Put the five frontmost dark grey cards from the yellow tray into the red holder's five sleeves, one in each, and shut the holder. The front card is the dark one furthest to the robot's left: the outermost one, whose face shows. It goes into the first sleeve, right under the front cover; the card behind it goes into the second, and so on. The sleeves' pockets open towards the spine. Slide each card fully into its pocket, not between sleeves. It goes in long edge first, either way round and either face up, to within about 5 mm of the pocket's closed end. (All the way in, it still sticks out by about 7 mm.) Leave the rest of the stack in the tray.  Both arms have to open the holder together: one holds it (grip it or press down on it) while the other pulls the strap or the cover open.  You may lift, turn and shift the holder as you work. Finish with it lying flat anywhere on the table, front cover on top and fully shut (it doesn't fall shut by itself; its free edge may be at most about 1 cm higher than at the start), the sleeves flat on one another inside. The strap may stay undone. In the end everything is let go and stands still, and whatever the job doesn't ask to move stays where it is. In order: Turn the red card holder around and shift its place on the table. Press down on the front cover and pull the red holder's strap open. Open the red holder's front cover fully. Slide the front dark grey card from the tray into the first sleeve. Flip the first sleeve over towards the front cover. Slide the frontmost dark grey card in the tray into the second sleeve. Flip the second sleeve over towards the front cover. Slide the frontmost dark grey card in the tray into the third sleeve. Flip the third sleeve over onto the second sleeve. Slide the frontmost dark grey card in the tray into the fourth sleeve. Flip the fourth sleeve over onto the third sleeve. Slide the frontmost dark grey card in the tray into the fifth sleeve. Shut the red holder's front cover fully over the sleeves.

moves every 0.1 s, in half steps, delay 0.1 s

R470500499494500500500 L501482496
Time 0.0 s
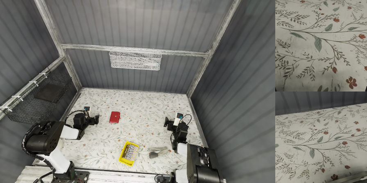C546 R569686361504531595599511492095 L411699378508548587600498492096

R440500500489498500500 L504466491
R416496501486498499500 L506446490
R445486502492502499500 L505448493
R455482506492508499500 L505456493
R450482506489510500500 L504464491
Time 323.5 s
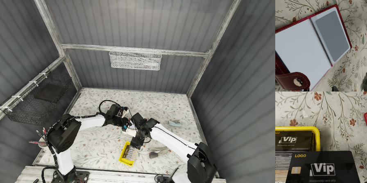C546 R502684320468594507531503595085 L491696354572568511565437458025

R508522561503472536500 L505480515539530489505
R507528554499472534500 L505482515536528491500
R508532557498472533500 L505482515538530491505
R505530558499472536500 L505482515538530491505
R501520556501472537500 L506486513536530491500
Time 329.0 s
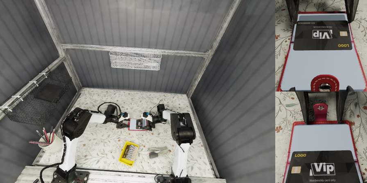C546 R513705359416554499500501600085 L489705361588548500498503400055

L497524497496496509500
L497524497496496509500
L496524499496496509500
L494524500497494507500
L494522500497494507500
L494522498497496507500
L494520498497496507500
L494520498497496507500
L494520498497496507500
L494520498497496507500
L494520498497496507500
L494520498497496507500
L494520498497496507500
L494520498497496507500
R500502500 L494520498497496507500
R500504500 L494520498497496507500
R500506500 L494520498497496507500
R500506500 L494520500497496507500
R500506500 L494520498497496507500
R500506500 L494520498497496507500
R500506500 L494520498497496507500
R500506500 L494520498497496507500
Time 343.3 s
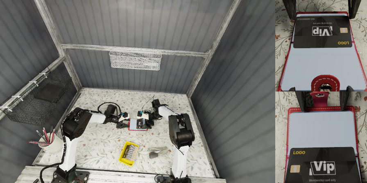C546 R514703359438579497500503600085 L489705361588548500498503400055

L494520498497496507500
R497498501 L494520498497496507500
R496500500 L494520498497496507500
R494500500 L494520498497496507500
R494500500 L494520498497496507500
R494502500 L494520498497496507500
R494504498 L494520498497496507500
R494506498 L494520498497496507500
R495508496 L494520498497496507500
R497508497 L494520498497496507500
R498508495 L494520498497496507500
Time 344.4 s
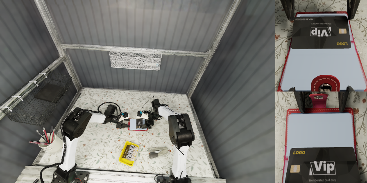C546 R514703360438578498499502600085 L489705361588548500498503400055

R497508492 L494520498497496507500
R497508492 L494520498497496507500
R498508493 L494520498497496507500
R498508493 L494520498497496507500
R498508493 L494520498497496507500
R498508493 L494520498497496507500
R498508493 L494520498497496507500
R500508494 L494520498497496507500
R501506496 L494520498497496507500
R501504498 L494520498497496507500
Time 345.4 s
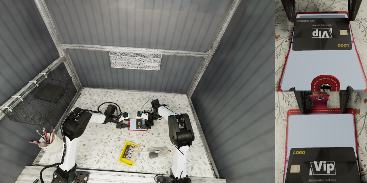C546 R513704359438578498499502600085 L489705361588548500498503400055

L494520498497496507500
L494520498497496507500
L494520498497496507500
L494520498497496507500
L494520498497496507500
L494520498497496507500
L494520498497496507500
L494520498497496507500
L494520498497496507500
L494520498497496507500
R500504500 L494520498497496507500
R500506500 L494520498497496507500
R500506500 L494520498497496507500
R500506500 L494520498497496507500
R503506499 L494520498497496507500
R503506499 L494520498497496507500
R503506499 L494520498497496507500
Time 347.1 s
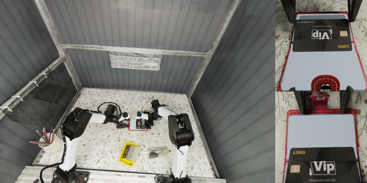C546 R513704359437578498499502600085 L489705361588548500498503400055

R503506499 L494520498497496507500
R503504499 L494520498497496507500
R503504499 L494520498497496507500
R503504499 L494520498497496507500
R503504499 L494520498497496507500
R503504499 L494520498497496507500
R503504499 L494520498497496507500
R503504499 L494520498497496507500
R503502499 L494520498497496507500
R503502499 L494520498497496507500
L494520498497496507500
R503502497 L494520498497496507500
R503502497 L494520498497496507500
R503502497 L494520498497496507500
R503502497 L494520498497496507500
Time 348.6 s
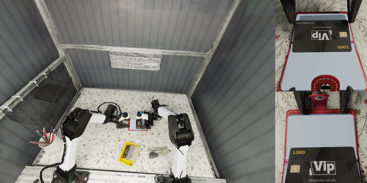C546 R513704359437578498499502600085 L489705361588548500498503400055

R503502497 L494520498497496507500
L494520498497496507500
L494520498497496507500
L494520498497496507500
L494520498497496507500
L494520498497496507500
L494520498497496507500
L494520498497496507500
L494520498497496507500
L494520498497496507500
L494520498497496507500
L494520498497496507500
L494520498497496507500
R502498501 L494520498497496507500
R502496501 L494520498497496507500
R504496501 L494520498497496507500
R504496500 L494520498497496507500
R502496501 L494520498497496507500
R502496501 L494520498497496507500
R502496501 L494520498497496507500
R502496501 L494520498497496507500
R502496501 L494520498497496507500
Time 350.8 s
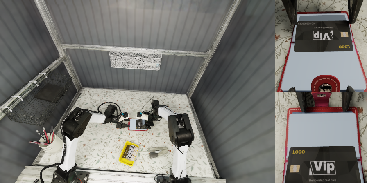C546 R513705359437578497499502600085 L489705361588548500499503400055

R502496501 L494520498497496507500
R501496503 L494520498497496507500
R501496503 L494520498497496507500
R499496502 L494520498497496507500
R499496504 L494520498497496507500
